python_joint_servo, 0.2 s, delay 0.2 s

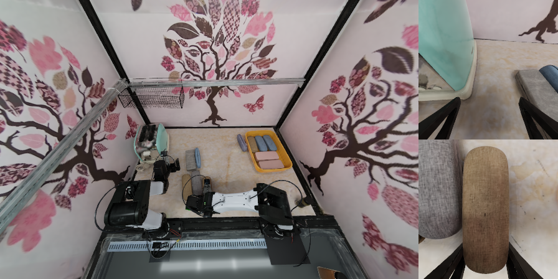R joints 80 118 78 -44 24 76, 139 68 20, 42 2 -91, 3 -100 0, 57. L joints 3 89 20 44 2 -2, 375 316 71, 90 1 -43, 3 -100 4, 94. Camera -57 60 801, 64 -1 -77, -2 -100 -1
right.servo_j([1.391, 2.052, 1.359, -0.772, 0.420, 1.327])
right.gripper.move(0.057)
left.servo_j([0.048, 1.555, 0.343, 0.763, 0.035, -0.039])
left.gripper.move(0.094)

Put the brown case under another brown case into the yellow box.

right.servo_j([1.384, 1.987, 1.440, -0.921, 0.420, 1.320])
right.gripper.move(0.016)
